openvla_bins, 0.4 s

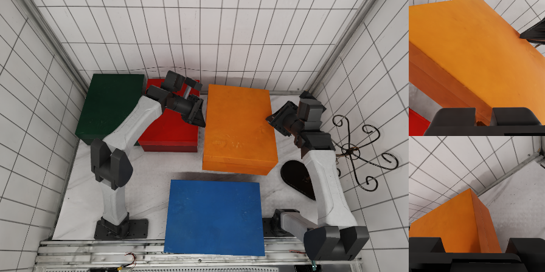R 246 -54 837, -14 -43 89, 79 50 36, 29. L -6 -41 872, 80 26 54, 42 40 -82, 0. Camera 959, 1 -46 -89

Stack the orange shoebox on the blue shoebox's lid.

119 144 106 118 117 114 96 117 150 103 128 133 130 0
